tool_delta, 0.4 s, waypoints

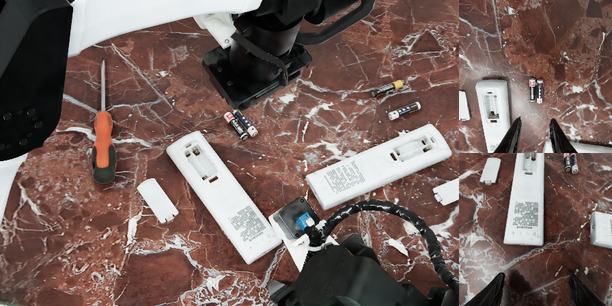R 80 676 234, -37 71 59, 81 -6 58, 69. L 19 613 429, -12 98 17, 82 0 57, 31. Camera 700, 0 87 49, 100 0 0

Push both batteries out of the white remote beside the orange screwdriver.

R562489486503523508501 L497501504500499501501
